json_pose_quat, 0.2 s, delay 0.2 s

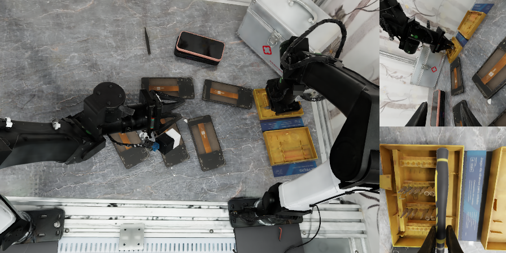R 298 -376 43, 5 -22 -97, -99 -12 -2, 12. L 246 -66 135, 26 -94 -21, -46 7 -88, 43. Camera -8 10 707, 34 -17 -93, -6 -99 15
{"right": {"position": [0.298, -0.376, 0.043], "rotation": [0.067, 0.741, -0.662, 0.093], "gripper": 0.012}, "left": {"position": [0.246, -0.066, 0.135], "rotation": [0.054, 0.270, -0.729, 0.626], "gripper": 0.043}}

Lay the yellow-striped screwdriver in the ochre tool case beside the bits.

{"right": {"position": [0.292, -0.376, 0.036], "rotation": [0.075, 0.742, -0.661, 0.083], "gripper": 0.000}, "left": {"rotation": [0.055, 0.270, -0.730, 0.626], "gripper": 0.042}}
